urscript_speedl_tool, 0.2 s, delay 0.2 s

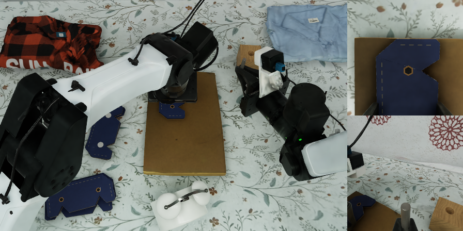R 155 580 425, -47 13 87, 88 1 47, 7. L 3 663 420, -2 94 35, 100 2 0, 60. Camera 696, 1 88 48, 100 -1 0

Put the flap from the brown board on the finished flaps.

speedl(in_tool([0.000, 0.000, 0.000, 0.00, 0.00, 0.00]), a=5) # right
rq_move(255) # right
speedl(in_tool([0.042, 0.006, -0.087, -0.07, 0.08, -0.03]), a=5) # left
rq_move(145) # left
